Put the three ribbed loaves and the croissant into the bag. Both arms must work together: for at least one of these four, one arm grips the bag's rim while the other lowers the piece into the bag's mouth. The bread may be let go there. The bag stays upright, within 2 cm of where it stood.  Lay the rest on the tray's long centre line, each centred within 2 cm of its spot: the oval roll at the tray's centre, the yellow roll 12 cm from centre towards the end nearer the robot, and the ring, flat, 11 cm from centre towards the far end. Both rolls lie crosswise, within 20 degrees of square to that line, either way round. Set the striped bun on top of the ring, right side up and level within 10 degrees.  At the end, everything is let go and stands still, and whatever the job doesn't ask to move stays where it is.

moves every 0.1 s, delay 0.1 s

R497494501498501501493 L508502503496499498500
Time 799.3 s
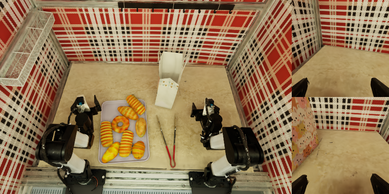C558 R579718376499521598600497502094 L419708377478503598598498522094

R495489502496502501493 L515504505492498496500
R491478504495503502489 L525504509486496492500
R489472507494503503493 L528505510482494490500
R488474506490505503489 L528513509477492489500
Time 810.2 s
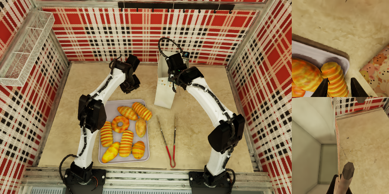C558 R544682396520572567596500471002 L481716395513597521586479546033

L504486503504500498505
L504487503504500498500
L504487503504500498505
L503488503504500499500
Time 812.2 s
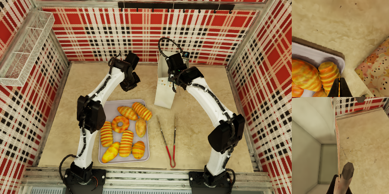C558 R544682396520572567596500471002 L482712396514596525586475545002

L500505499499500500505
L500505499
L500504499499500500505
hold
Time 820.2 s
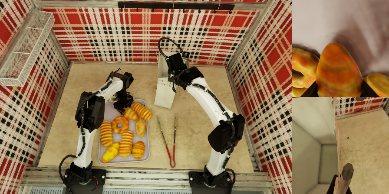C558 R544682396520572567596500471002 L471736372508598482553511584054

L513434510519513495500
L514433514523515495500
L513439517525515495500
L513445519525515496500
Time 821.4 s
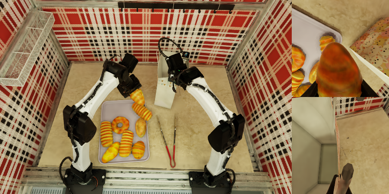C558 R544682396520572567596500471002 L486693381526592529581463545054

L523432532533516490500
L524429531534517489500
L525425531535517488500
L526422530535518488500
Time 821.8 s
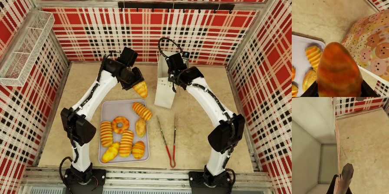C558 R544682396520572567596500471002 L491682387536583542584452523054

L520434524529513490500
L521432525530513489500
L521435525530513490500
L523428528533515489500
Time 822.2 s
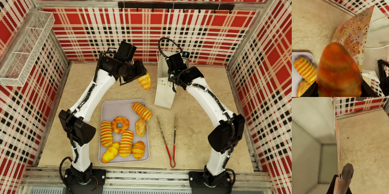C558 R544682396520572567596500471002 L496670391547573550583444503054

L525423531535516488500
L527430533535516489500
L527438533534517490500
L526445533534517491500
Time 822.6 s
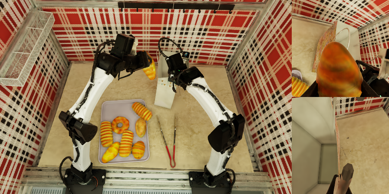C558 R544682396520572567596500471002 L503655396561556556577440477054

L524445533535517491500
L524448532536517491500
L524450531537517490500
L526458530538518491500
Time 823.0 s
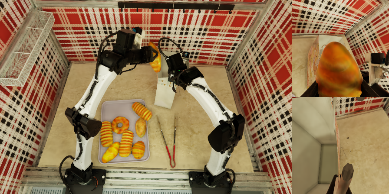C558 R544682396520572567596500471002 L510650403572543555569444454054

L526463530538519491500
L527473530538519492500
L527482530538519492500
L527488528538519493500
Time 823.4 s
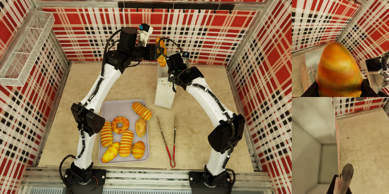C558 R544682396520572567596500471002 L519652410583529548556453432054

L527492526538519493500
L524496524537516494500
L520494520535513494500
L513483515532510493500
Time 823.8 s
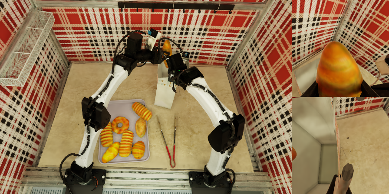C558 R544682396520572567596500471002 L528664417590521538543466417054

L508479510528506493500
L504479507524504493500
L502481506521502493500
L502481505519501494500
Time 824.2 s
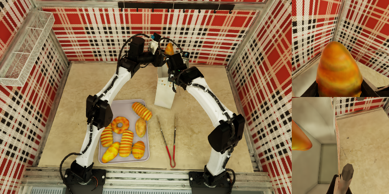C558 R544682396520572567596500471002 L530670419592518535539473412054

L501473504518501494500
L500468503518500493500
L499471503517500493500
L498475503516500494500
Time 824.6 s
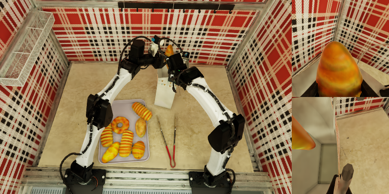C558 R544682396520572567596500471002 L531672420592516536539477411054

L497476502514499494500
L497479501512499495500
L497479500510499495500
L496479501509499496524
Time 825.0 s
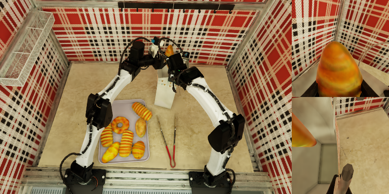C558 R544682396520572567596500471002 L531672420592513536538480410054

L496479501509499496524
L496479501508499496514
L496479501508499496500
L496479501508499496500
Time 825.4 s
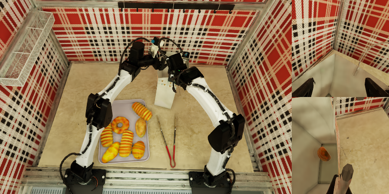C558 R544682396520572567596500471002 L531672420592512536538481409077

L497479501507499496500
L498480500507499497500
L498480500506499497500
L498480499506499497500
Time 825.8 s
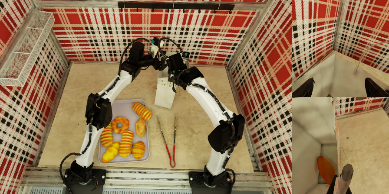C558 R544682396520572567596500471002 L531672420593511536538482409077

L499481499505500497500
L499485499504500498500
L499491499
L500496500
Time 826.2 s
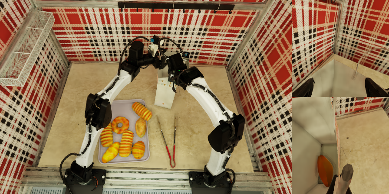C558 R544682396520572567596500471002 L531668420593507537537485408077

L500498500
L500498500
L500498500
hold
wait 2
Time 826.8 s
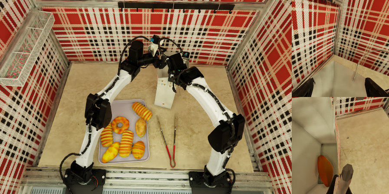C558 R544682396520572567596500471002 L531667420593507537537486408077

hold
L500502501
L500502500
L500503500
L500505501
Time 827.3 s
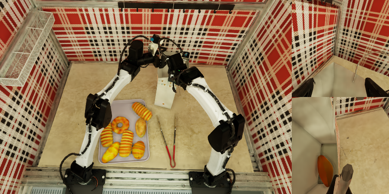C558 R544682396520572567596500471002 L531666420593506537537486408077

L500505501
L497492502496499499500
L494480504493499497500
L485477508488494497500
L477488514482490498500
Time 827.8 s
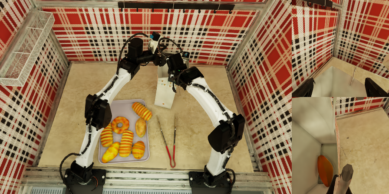C558 R544682396520572567596500471002 L530655419593502537537485408077

L472514517474486502500
L470523515470484504500
L471524506471483505500
L473518496473483506500
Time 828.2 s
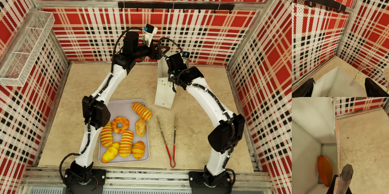C558 R544682396520572567596500471002 L522658423586515548550465421077

L474515484474484505500
L475518477475484505500
L477528470474485506500
L480534468474485506500
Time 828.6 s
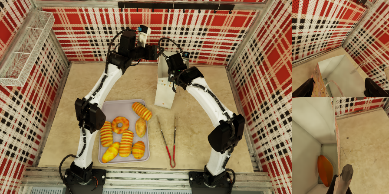C558 R544682396520572567596500471002 L513659417577531556564452440077

L488531478480489505500
L490534477481490505500
L488537476480489505500
L489536478482491505500
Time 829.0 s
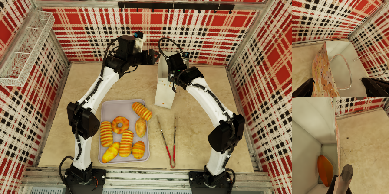C558 R544682396520572567596500471002 L508666409569545557572445457077

L487534477482490505500
L485535476481489505500
L487534480483491504500
L486538480482490505500
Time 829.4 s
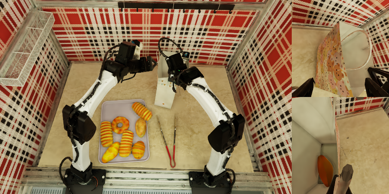C558 R544682396520572567596500471002 L504673402562556555577442472077

L484542480481488505500
L486539483483490505500
L485541482482490505500
L484543482481489505500
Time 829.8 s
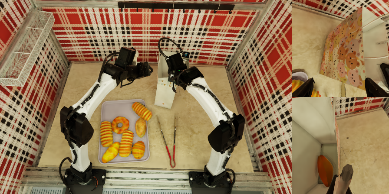C558 R544682396520572567596500471002 L499681398554566552581442488077

L486540483483490505500
L485544482481489506500
L484546481481489506500
L486543482482490506500
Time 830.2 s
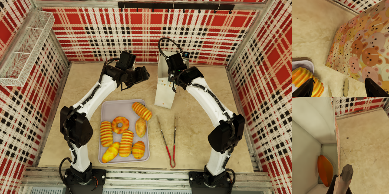C558 R544682396520572567596500471002 L496689394548573548583444503077

L485548480480490506505
L485550479479488507505
L487548481481490507500
L487554479478489508500
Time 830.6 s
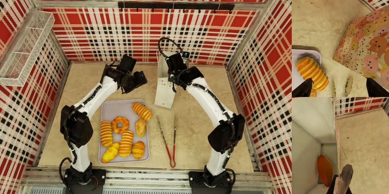C558 R544682396520572567596500471002 L492697390541581542583448519082

L488560479476488508500
L490556481478490508500
L490561480475489509500
L490558479475489510500
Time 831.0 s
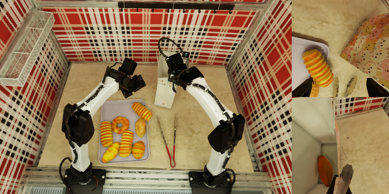C558 R544682396520572567596500471002 L489706387534588533582455536082

L491550481478491509500
L492544482477490509500
L493538483478489509500
L493535484479490508500
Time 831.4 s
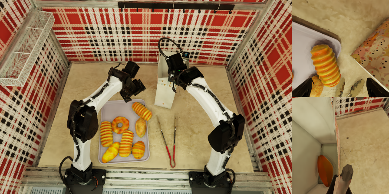C558 R544682396520572567596500471002 L488714386528593523579464549082

L492537481477490509500
L492537480476490509500
L492534481477491509500
L492534479476491509500
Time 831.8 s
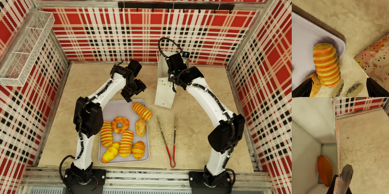C558 R544682396520572567596500471002 L488718386523596514575473560082

L491533478474490509500
L492532478475490509500
L491532476475491509500
L491529474478494508500
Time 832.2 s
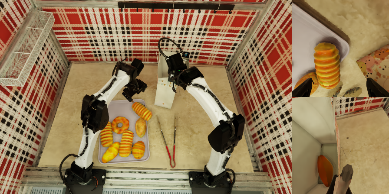C558 R544682396520572567596500471002 L488721386518598505571484569082

L491525475482496507500
L491523476484498506500
L492521479486498505500
L493521481487499505500
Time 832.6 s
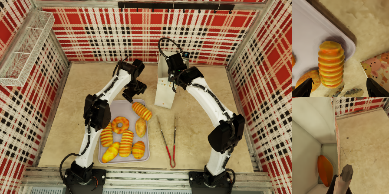C558 R544682396520572567596500471002 L488721384516599500569488571082

L494521482488499504500
L494519484489499504500
L495514488492499503500
L496508491494500502500
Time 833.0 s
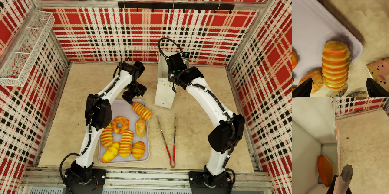C558 R544682396520572567596500471002 L487726382514599493569495572082

L498504494497500501500
L499502497
hold
hold
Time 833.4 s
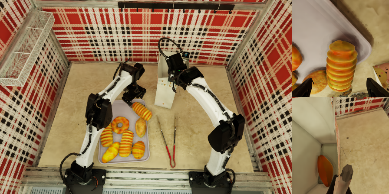C558 R544682396520572567596500471002 L486727380513599490569499573082

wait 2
L501512502500502500500
L502521503499503501500
L503522504500504501500
L504524506501504500500
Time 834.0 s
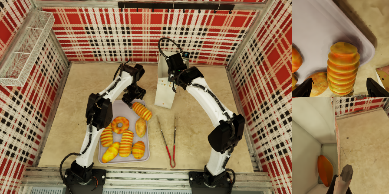C558 R544682396520572567596500471002 L486731380511599488569501572082

L503522505501503500500
L503520505502503500500
L504518506502503500500
L504516505502503499500
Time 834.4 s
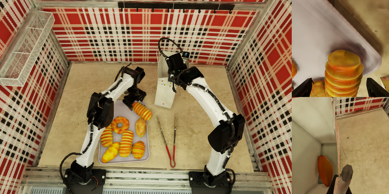C558 R544682396520572567596500471002 L486736380511599487570502572082

L503514505502503499500
L502514504502502500500
L503513504502502500500
L503513504
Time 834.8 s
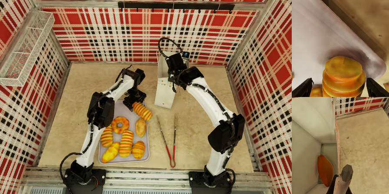C558 R544682396520572567596500471002 L486740380511599487570501571082

L502511504
L502508504501502500495
L502506503501502500495
L502504503501502500490
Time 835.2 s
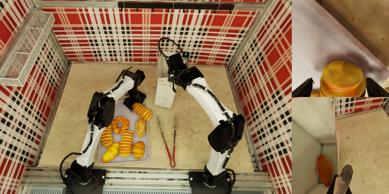C558 R544682396520572567596500471002 L486742380511599487570501571077

L502503503502502499490
L502503503502502499490
L501502503501502500490
L501501502501501500490
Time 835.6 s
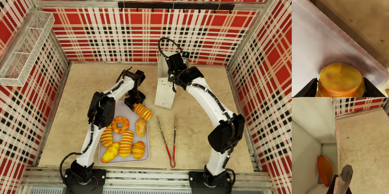C558 R544682396520572567596500471002 L487742381512599488571500571062

L500500501500501500490
L501499501500500500490
L501499501500500500490
L500499501500500500490
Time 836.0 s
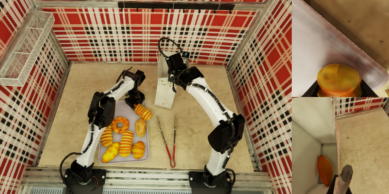C558 R544682396520572567596500471002 L487743381512599488571500570052

L500499500500500500495
L500499499500500500495
L500499499500500500495
L499499500500500500505
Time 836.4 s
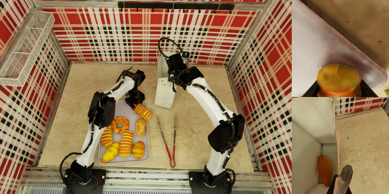C558 R544682396520572567596500471002 L487743381512599488571500570052

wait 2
L501484500
L501469500502501499500
L502450504507503497500
L502438504512506494500
L504427507518508492500
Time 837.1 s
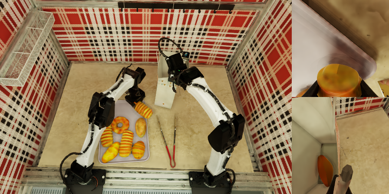C558 R544682396520572567596500471002 L487736382513599490573497569052

L507418511523510489500
L508420513526511489500
L509430514526512489500
L510438515526512489500
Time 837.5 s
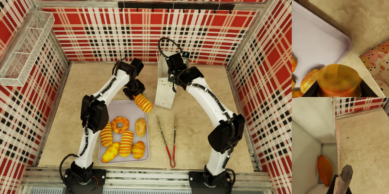C558 R544682396520572567596500471002 L489713385523597509577477559052

L512440517526512489500
L513437520527512488500
L514433522529512487500
L516429522530512486500
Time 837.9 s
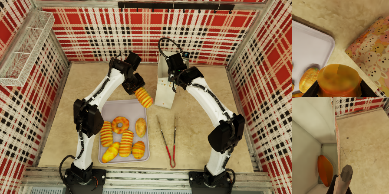C558 R544682396520572567596500471002 L491701388532592523581461544052

L517426522531513485500
L517424522531513484500
L517422523532513483500
L516418525533512483500
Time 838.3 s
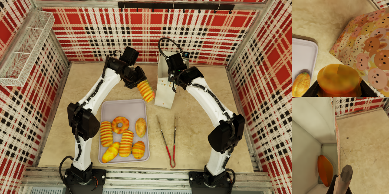C558 R544682396520572567596500471002 L496688392545582536580445526052

L512429521528509486500
L513424520529509485500
L513420519531509485500
L510427516527507486500
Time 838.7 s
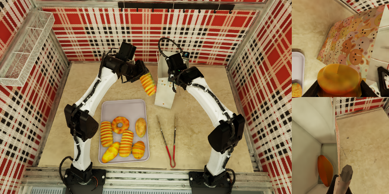C558 R544682396520572567596500471002 L499678397555571543576435510052

L509419517530508485500
L510413517533508484500
L508421514529507486500
L509417515531507486500
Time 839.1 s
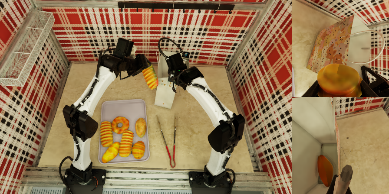C558 R544682396520572567596500471002 L502668401564559549570429496052

L507428510527506488500
L509426514530507487500
L511428516531508487500
L514425519535510486500
